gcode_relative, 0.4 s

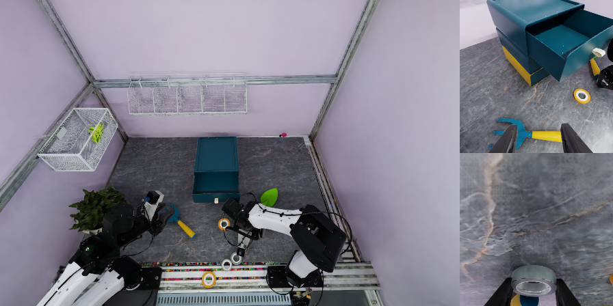R 186 -136 18, 19 -8 -98, 30 96 -2, 45. L 193 168 208, 69 -54 -48, -61 -79 1, 45. Camera -115 -65 899, 64 0 -77, -1 -100 -1

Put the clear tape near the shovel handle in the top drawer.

T1 G91 G1 X0.9 Y12.7 Z76.1 A1.6 B-0.6 C-0.7 S0.0
T2 G91 G1 X0.0 Y0.0 Z0.0 A0.0 B0.0 C0.0 S45.8
